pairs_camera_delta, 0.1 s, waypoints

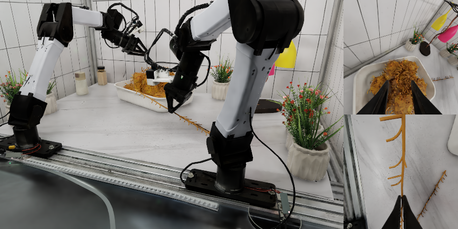R 2 -18 783, -31 76 57, 45 -41 79, 3. L -126 -281 1158, 83 40 39, 41 4 -91, 41. Camera 385, -1 -93 -37

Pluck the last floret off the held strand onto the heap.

R: position x=-12 y=+58 z=-1 rotation rx=-6.9 ry=+0.9 rz=-13.2 grip=-3 | L: position x=-2 y=-5 z=-10 rotation rx=-0.6 ry=+1.0 rz=-0.1 grip=+1
